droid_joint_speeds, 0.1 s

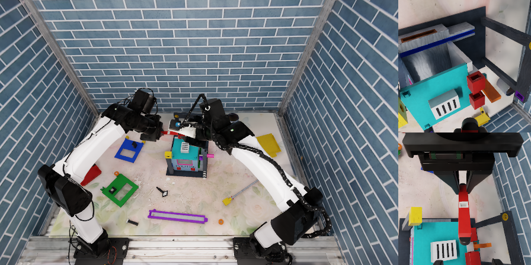R joints 34 86 90 -41 -18 -51, 330 -24 319, 46 68 -57, 86 -16 49, 39. L joints -30 104 110 -66 3 -107, 383 82 255, 42 -29 -86, 87 -15 47, 14. Camera -120 -86 875, 63 1 -78, 0 -100 -2

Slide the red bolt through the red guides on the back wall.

[0.07, 0.17, 0.02, 0.10, 0.07, 0.01, 0.58, 0.00, 0.00, 0.00, 0.00, 0.00, 0.00, 1.00]
